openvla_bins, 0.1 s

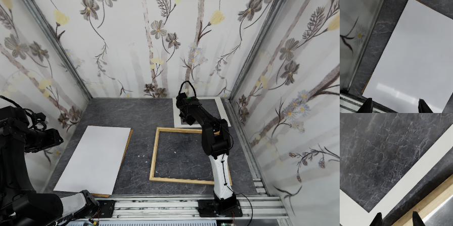R 134 56 909, 24 42 88, 71 54 -45, 31. L -515 132 606, -15 32 94, 92 -29 24, 50. Camera 803, 1 -64 -77

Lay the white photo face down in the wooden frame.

127 128 125 125 120 116 82 128 128 128 128 128 128 137
